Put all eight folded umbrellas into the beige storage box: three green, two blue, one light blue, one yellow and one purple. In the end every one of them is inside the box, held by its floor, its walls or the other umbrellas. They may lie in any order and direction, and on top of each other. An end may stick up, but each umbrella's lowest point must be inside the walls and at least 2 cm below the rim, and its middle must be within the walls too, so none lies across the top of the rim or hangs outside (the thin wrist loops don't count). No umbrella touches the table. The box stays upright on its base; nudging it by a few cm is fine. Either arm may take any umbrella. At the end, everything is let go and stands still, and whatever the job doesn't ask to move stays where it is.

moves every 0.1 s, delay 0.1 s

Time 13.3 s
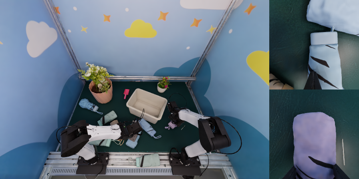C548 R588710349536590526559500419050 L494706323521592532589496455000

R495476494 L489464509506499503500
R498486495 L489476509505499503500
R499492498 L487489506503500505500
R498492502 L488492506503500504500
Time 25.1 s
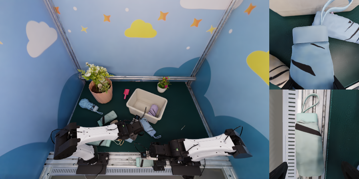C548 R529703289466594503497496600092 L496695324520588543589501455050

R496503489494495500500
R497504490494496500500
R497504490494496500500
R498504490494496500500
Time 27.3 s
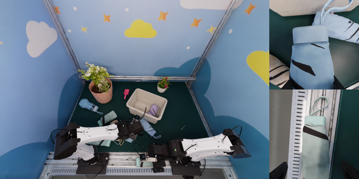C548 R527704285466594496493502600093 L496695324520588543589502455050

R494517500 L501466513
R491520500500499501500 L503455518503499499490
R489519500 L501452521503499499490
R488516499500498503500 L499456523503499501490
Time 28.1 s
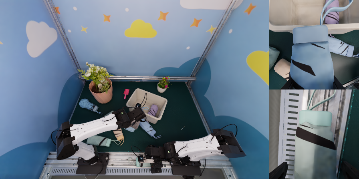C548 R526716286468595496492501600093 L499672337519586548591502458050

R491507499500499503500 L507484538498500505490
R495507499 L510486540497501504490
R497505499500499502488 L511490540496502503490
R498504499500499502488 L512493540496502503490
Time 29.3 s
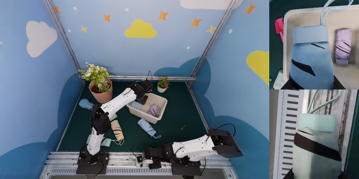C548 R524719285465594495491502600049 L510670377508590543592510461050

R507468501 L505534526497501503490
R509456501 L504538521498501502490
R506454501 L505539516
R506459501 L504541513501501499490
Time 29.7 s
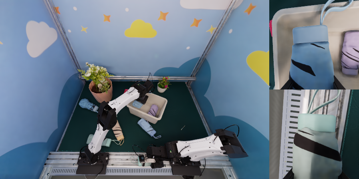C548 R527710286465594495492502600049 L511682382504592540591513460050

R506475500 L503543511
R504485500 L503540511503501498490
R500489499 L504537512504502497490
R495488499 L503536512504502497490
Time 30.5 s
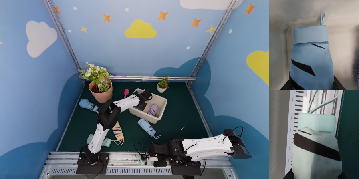C548 R529705286467594496491502600049 L511705383505591541589514457050

R498497500 L495532509
L495528508
L496521506
L497518503
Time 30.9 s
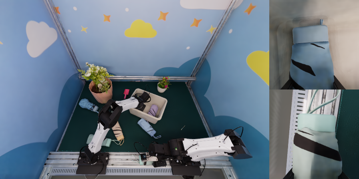C548 R528704286466594496490501600049 L510712384505591542589515457050

L497515502
L497514502
L497512502498501500516
L497510502498501500516
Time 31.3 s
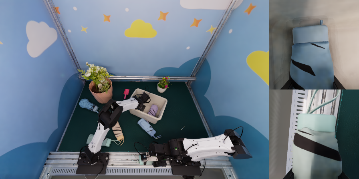C548 R528704286466594496491501600049 L510714384506590542589514457051

L497508503498501500515
L497507502
L498498502498500501500
L500488503499499501500
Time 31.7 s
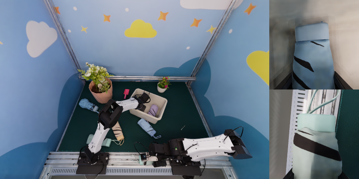C548 R528704286466594495491501600049 L510714384506590543589515457065

L504475502500499500500
L506465500501499500500
L506460494500499500517
L507453491499499499517
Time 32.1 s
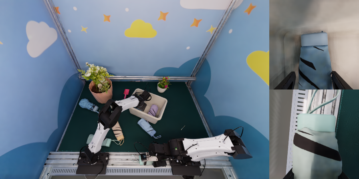C548 R528704286466594495491502600049 L511706386505589544589516457072

L506454489499500498510
L500452487498500497500
L493454483497501497500
L491455481496501497500
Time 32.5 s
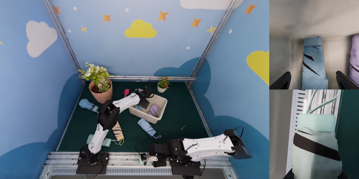C548 R528704286466594495491502600049 L513694385507589545589515457082

L487456478495503496500
L483457476495505495500
L481462475494506495500
L474468475493507496500
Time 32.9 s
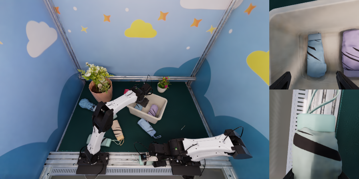C548 R528704286466594495491502600049 L510681379511589544588512454082

L467476476492507497500
L474489481493505499500
L473492481493506498500
L472493481493507497500
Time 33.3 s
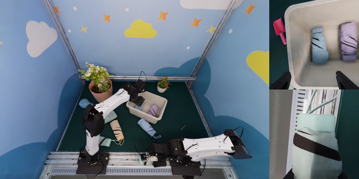C548 R528704286466594495491502600049 L502672374515590541587508451082

L463495479493508497500
L460493480494508496500
L461497480494509495500
L464504480494510496500
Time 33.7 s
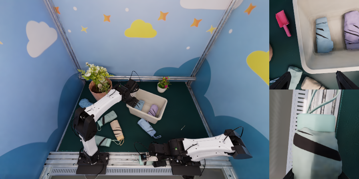C548 R528704286466594495491502600049 L488669369518591536585504447082

L465512481494510497500
L468516483495510497500
L470518485496510496500
L471517488498509495500
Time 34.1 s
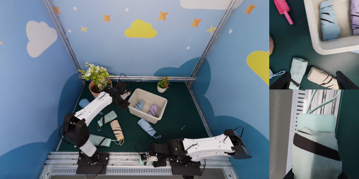C548 R528704286466594495491502600049 L476673365519593530582501443082

L472518489499509495500
L473519490499509496500
L475520491500510496500
L475521492500509496500
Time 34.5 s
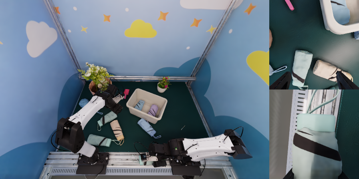C548 R528704286466594495491502600049 L462681361521594526580499440082

L474522491500509496500
L474521492500509495500
L475521492501509495500
L476522492501509495500
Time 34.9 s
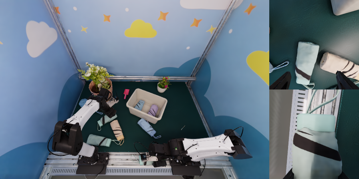C548 R528704286466594495491502600049 L452688358521595524578498437082

L487514494501508495500
L490512495502508495500
L491510496502508495500
L488513494501507496500
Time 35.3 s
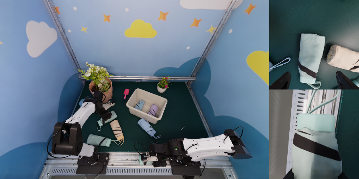C548 R528704286466594495491502600049 L444695356522595523575498434082

L493509495501505496500
L497508496501505495500
L498507496500505495500
L497507495500504495500
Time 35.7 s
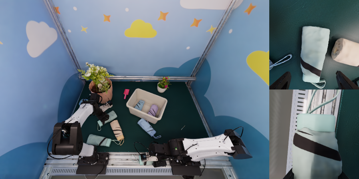C548 R528704286466594495491502600049 L439698355522595522573499432082

L498507495500504495500
L499508494499503495500
L500507495499503494500
L500507495499503494500
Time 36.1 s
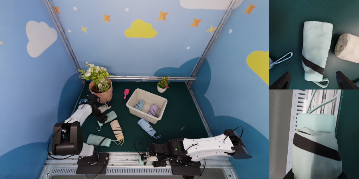C548 R528704286466594495491502600049 L437699354522595523572500431082

L501507495499503494500
L503506495499503495500
L505504496499502495500
L506503497499502494500
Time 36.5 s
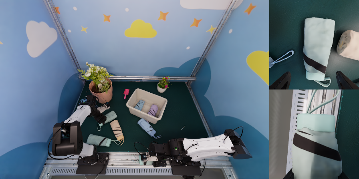C548 R528704286466594495491502600049 L435700354523595523571500430082

L506503496498501494500
L506503496498501494500
L506503496498501494500
L506504496498501495500
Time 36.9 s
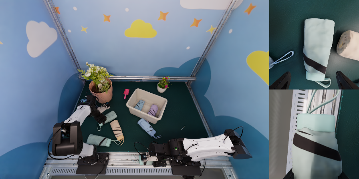C548 R528704286466594495491502600049 L436700354524594523571499430082

L505504496498501497500
L503503497
L501501499
hold
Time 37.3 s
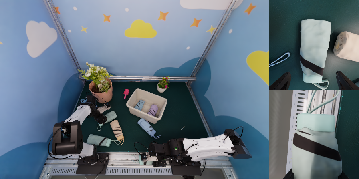C548 R528704286466594495491502600049 L437701353527594522570496429082

hold
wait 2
R499494508500506501490 L500506501
R499489516500511501490 L501512503500501500500
R498481527501517501490 L502522505
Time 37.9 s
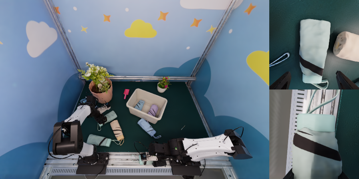C548 R528704288466594496494502600049 L437702353528594521570495429082

R497473534501522501490 L504527508501502500500
R498477526501517501490 L504520509
R501478527501519500490 L505516513503501500500
R504480529500520499490 L507514516504501500500
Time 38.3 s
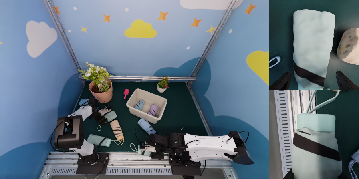C548 R527697296463593503511501599049 L437710353528594518570492429082

R504482526500518498490 L507512513504500500500
R502479528500519499490 L507510510503499500500
R503479529500520499490 L506506510503498501500
R504483525500517499490 L505504510503498501500
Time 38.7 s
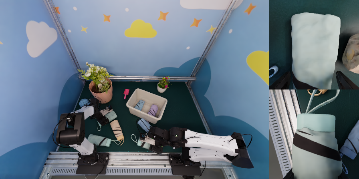C548 R527691305464593510532502595049 L439714356528594519569494427082

R503480529500519499490 L502505506
R503479530500521499490 L500504504
R503482525500518499490 L499504502
R503481528500519500490 L499503502501498501492
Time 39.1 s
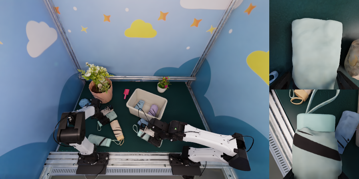C548 R528685313466593516547503588049 L440715357529594520569495427082

R505481529500520499490 L498503501500498501491
R504477537500524499490 L498503501500498501488
R503475539500526500490 L499503501500498501493
R504476540500526500490 L499502501500499501460
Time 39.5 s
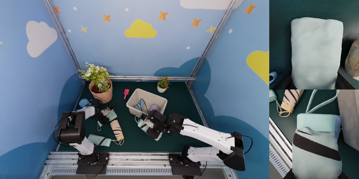C548 R528678325469592523567504575049 L440715357529594520569495427068

R506479540500527500490 L500501502501499501460
R507483540499527499490 L500501502501499501460
R508485541499528499490 L500501502501499501460
R508489543498528499490 L501494506501498501460
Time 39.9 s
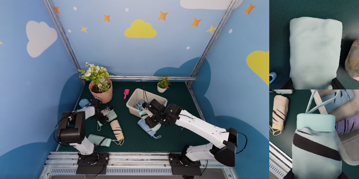C548 R528673337475592529584506555049 L440715357529594520569495427051

R509491544498528499490 L503488509501497501460
R509495544498528499490 L506476514501496501490
R509497543498528499490 L509464518502496500490
R508499541498528499490 L512454522503495499490
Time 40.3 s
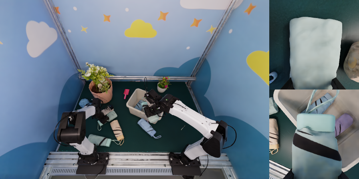C548 R529671351482593532595508530049 L441712358527594519570494429051

R508500539498528499490 L513449521504494498490
R508500528499522498490 L511456515504495499490
R509503529499522498490 L509461510504495499490
R509506532499524498490 L508466508503496499490
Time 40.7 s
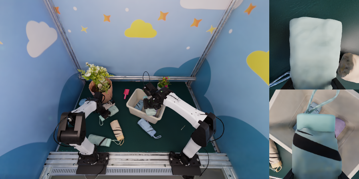C548 R529672361489594532599509508049 L445702363527594522573495432051

R508513537499528498490 L506473507503497499490
R507521537499529497490 L504476508504498499490
R506529528500527496490 L503481507505498499490
R504533521501525495490 L502482507505499499490
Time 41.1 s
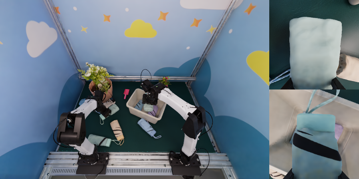C548 R529679372497595531598508483049 L446700363527594520575493434051

R502536514502522495490 L502482508506500499490
R500538511504519494490 L502482509506500499490
R501541507504516494490 L502483508506500499490
R502544503503513494490 L502488507505500500490
